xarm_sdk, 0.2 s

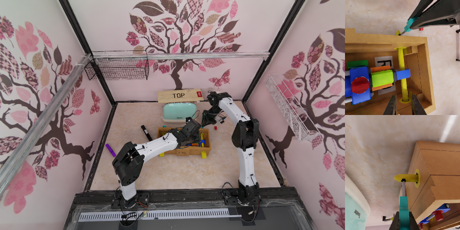R 414 -142 119, -10 39 -92, -99 -7 8, 10. L 301 -76 150, 44 -49 -75, -16 -87 48, 17. Camera -128 71 888, 64 -1 -77, -2 -100 -1
right.set_servo_cartesian([413.9, -142.1, 119.0, 175.1, 23.2, -88.0])
right.set_gripper_position(90)
left.set_servo_cartesian([300.6, -75.6, 150.0, 147.6, -27.4, 6.0])
left.set_gripper_position(156)

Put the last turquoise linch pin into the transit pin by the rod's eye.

right.set_servo_cartesian([413.8, -141.6, 113.8, 176.0, 22.9, -88.0])
right.set_gripper_position(0)
left.set_gripper_position(151)
